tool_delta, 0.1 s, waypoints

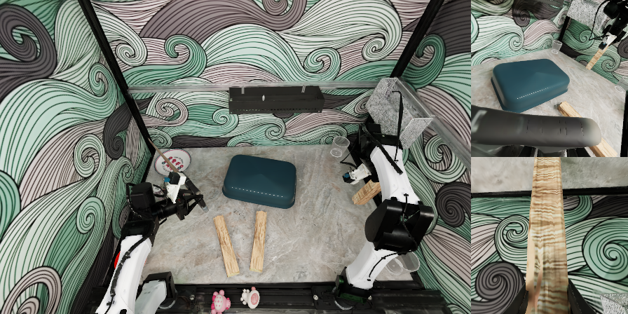R 522 657 481, 63 77 6, -1 -6 100, 35. L -153 647 406, 79 25 55, 61 -28 -74, 27. Camera 897, -2 74 67, 100 3 0

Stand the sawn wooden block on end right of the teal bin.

R483494509507489497465 L500500500499500499473
